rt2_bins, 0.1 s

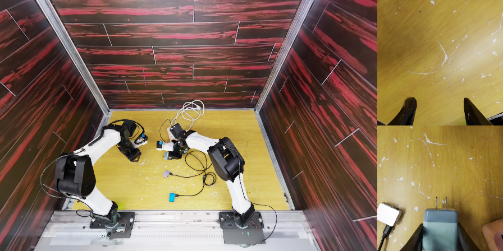R 324 55 59, 1 55 -83, 100 -1 0, 41. L 291 247 99, 1 -1 -100, -63 -78 0, 61. Camera -128 -64 891, 63 1 -78, 0 -100 -1

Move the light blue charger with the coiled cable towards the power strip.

0 128 129 123 128 128 128 162 128 128 128 128 128 128 87
